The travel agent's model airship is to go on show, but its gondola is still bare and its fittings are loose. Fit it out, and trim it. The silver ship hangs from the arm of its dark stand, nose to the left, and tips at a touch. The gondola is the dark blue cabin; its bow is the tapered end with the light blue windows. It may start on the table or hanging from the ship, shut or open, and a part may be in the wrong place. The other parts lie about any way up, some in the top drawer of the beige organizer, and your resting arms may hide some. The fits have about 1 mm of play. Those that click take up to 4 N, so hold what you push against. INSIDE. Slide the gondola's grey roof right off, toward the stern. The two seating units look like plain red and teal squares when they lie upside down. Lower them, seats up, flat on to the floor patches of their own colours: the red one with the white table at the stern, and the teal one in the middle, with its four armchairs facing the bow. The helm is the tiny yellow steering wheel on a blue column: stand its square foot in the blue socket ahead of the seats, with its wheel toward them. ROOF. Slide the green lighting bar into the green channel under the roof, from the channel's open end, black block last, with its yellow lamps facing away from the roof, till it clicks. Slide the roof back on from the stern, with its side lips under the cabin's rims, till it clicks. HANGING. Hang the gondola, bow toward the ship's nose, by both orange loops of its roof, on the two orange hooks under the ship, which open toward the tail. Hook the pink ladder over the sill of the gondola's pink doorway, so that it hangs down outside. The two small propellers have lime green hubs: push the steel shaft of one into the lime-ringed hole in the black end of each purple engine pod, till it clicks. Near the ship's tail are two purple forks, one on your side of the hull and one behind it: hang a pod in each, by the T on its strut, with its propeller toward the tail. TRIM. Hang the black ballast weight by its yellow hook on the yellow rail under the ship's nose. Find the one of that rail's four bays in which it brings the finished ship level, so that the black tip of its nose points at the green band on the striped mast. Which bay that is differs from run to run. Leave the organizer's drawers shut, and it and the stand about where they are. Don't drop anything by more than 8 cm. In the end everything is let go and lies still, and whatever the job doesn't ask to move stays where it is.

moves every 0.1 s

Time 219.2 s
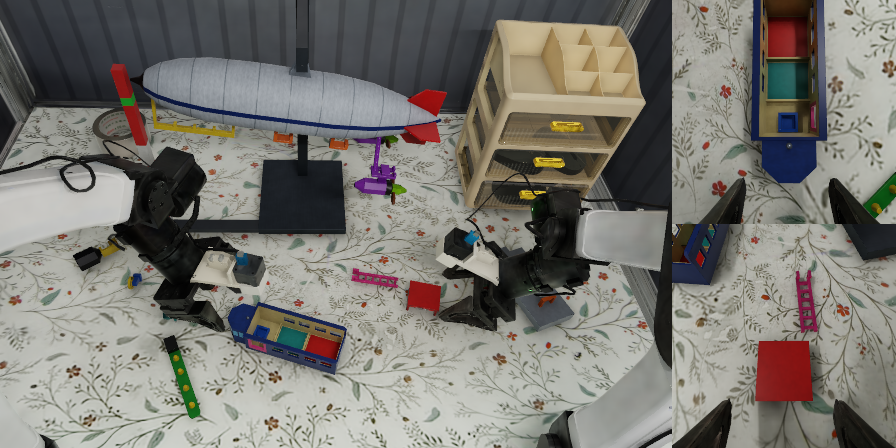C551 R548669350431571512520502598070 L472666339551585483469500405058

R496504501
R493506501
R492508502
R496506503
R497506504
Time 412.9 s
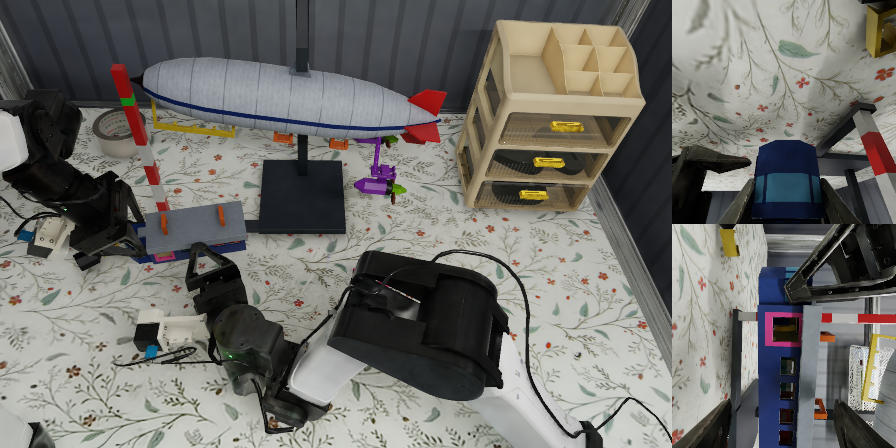C551 R458657355454504589498400503070 L439655363540591513478497597042

R497497500503501503500
R497499500502501503500
R497499500502501503500
hold
hold
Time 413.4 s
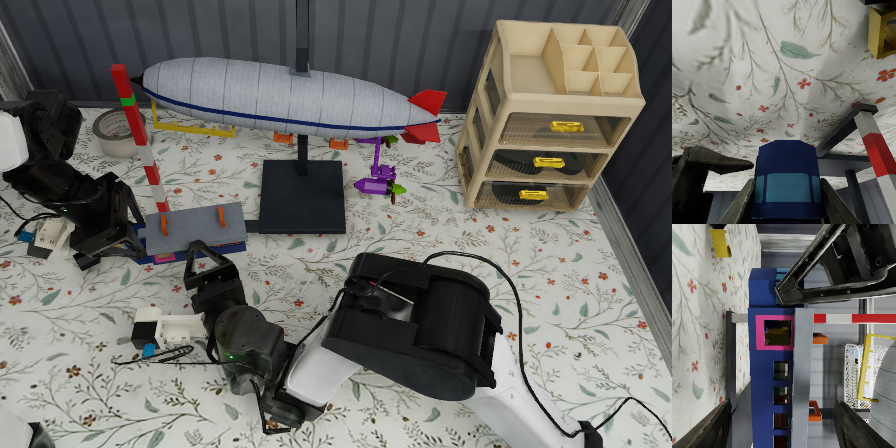C551 R458656356455501589500400501070 L439655363540591512478497597042

hold
hold
hold
R500502499
R500502500
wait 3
R497502506
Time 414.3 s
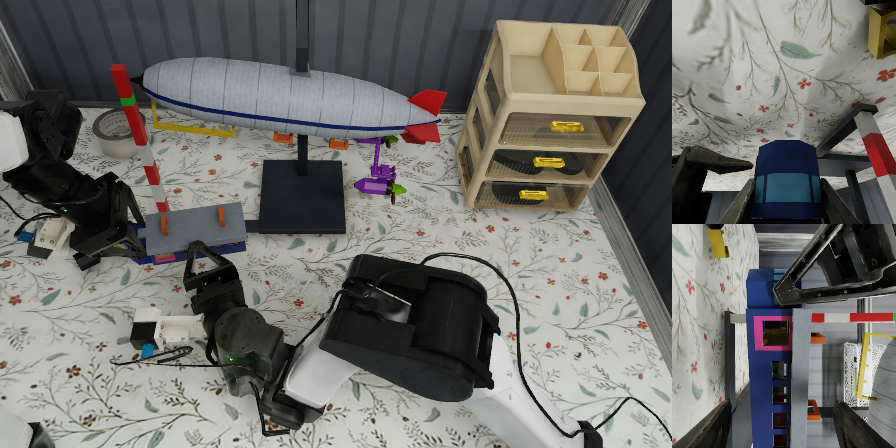C551 R458656355455500589501400501070 L439655363540591512478497597042

R494502512
R494502511
R494503512500499499500
R495505514
R494506515
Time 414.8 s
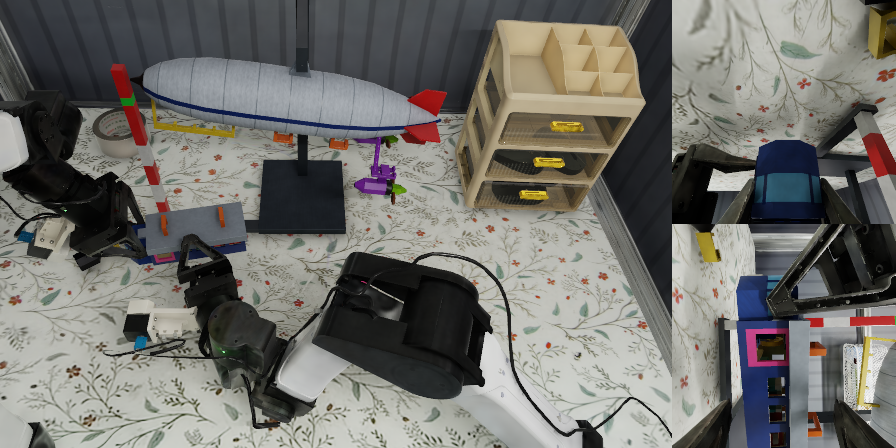C551 R455656358455498589503400500070 L439655363540591512478497597042

R496505511499498498500
R496504509499498498500
R496504508499497498500
R495504510499498498500
R495505512
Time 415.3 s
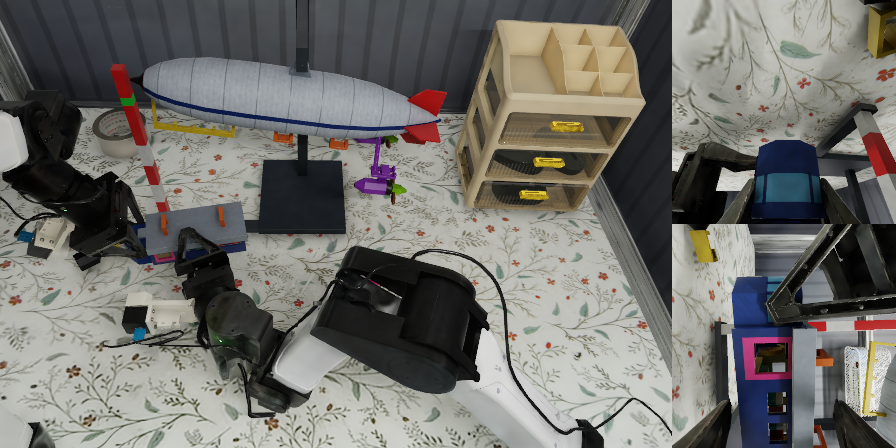C551 R453656361454498589503400500070 L439655363540591512478497597042

R496506511
R497506508499498498500
R499505505499498498500
R499505504
R500504503
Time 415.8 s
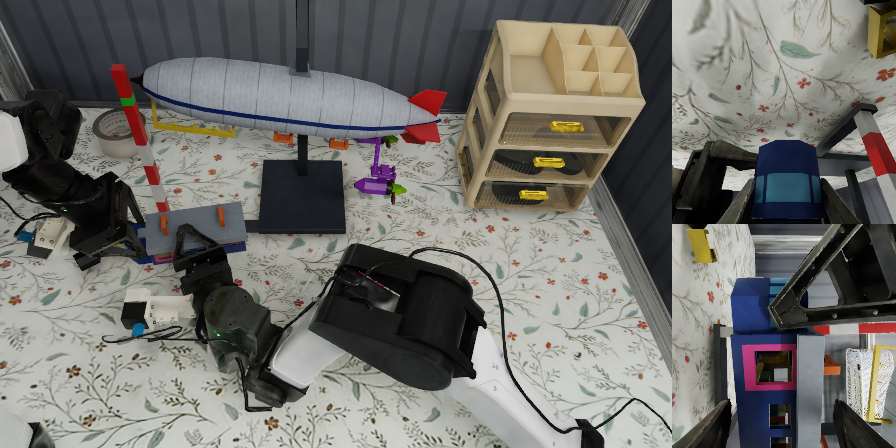C551 R452656363454498589503400500070 L439655363540591512478497597042

R500504504
R500504503
R500503502
hold
hold
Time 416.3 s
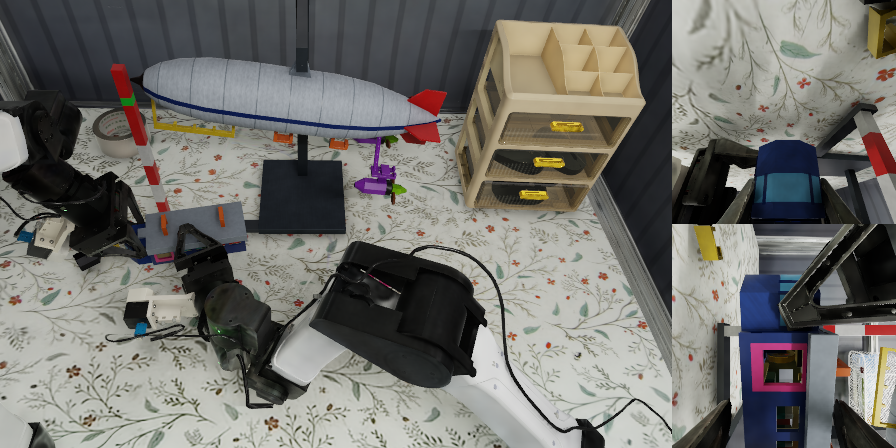C551 R452657363453500588501400500070 L439655363540591512478497597042

hold
hold
hold
R501498501
R501498502
R501498502
R501498502
R501498501
R501498501
R501498501
R501498501
R501498500
R500498500
R500498499
R500498499
R500498499
R500498499
R500498499
hold
R500498500
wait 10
R500498500500500501470
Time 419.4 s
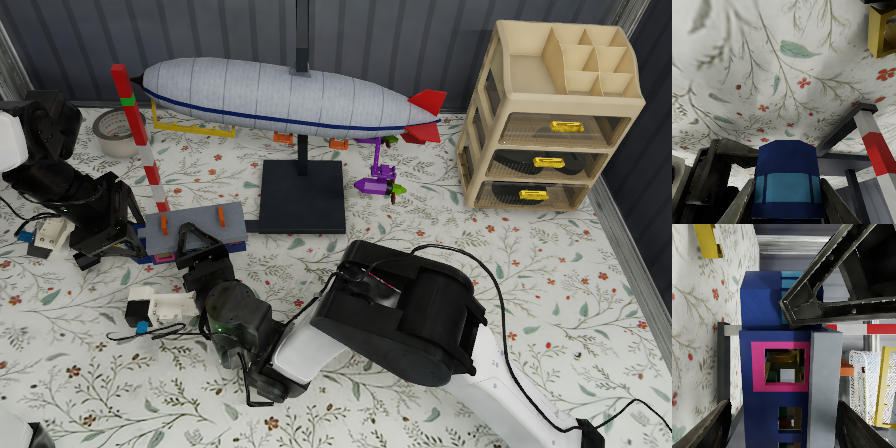C551 R453657364453500588501400501063 L439655363540591512478497597042

R500499500500500501470
R500499499500500501483
R500500500500500500492
R500500500500500500492
R501500500500500500492
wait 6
L500500500500500499517
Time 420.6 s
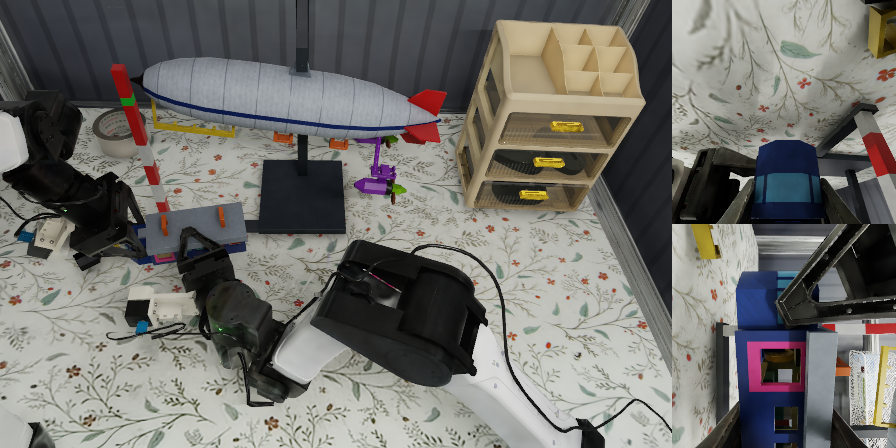C551 R453657364453500588501400501048 L439655363541590512478497597043

L499500500500500499517
L498500500500500500513
R497492501 L497503499
R497490501502500503490 L496503499
R497490501502500503490 L496503499
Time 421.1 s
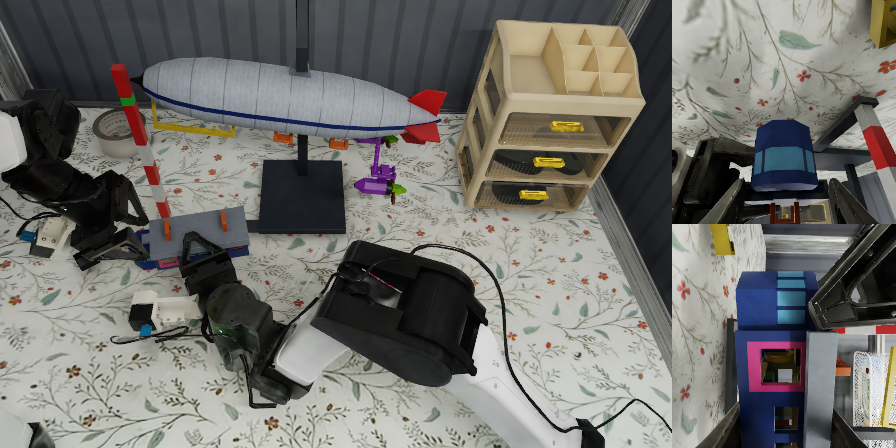C551 R454660364453503588498400502048 L440654363543589513478496597058

R497490501502500503490 L494498499
R497491501502500503490 L492494498
R498492501502500503490 L489488497
R499494501 L488482498
R513492506501502502490 L489474496501501501500
